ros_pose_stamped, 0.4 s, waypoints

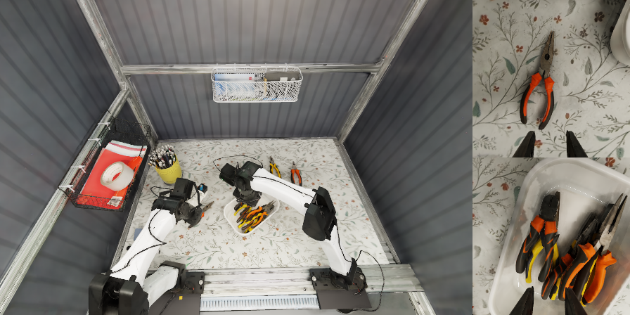R 285 22 116, 14 -11 -98, -54 -84 1, 27. L 232 248 116, 30 -12 -95, -52 -85 -6, 26. Camera -89 76 884, 62 -1 -78, -2 -100 -1
right_pose: {position: {x: 0.2854, y: 0.0223, z: 0.1163}, orientation: {x: 0.956, y: -0.277, z: 0.085, w: 0.032}}
right_gripper: {position: 0.0269}
left_pose: {position: {x: 0.2320, y: 0.2479, z: 0.1157}, orientation: {x: 0.948, y: -0.271, z: 0.164, w: 0.014}}
left_gripper: {position: 0.0264}

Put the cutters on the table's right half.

right_pose: {position: {x: 0.2989, y: 0.0195, z: 0.0350}, orientation: {x: 0.958, y: -0.272, z: 0.086, w: 0.020}}
right_gripper: {position: 0.0237}
left_pose: {position: {x: 0.2318, y: 0.2479, z: 0.1157}, orientation: {x: 0.948, y: -0.271, z: 0.164, w: 0.014}}
left_gripper: {position: 0.0271}
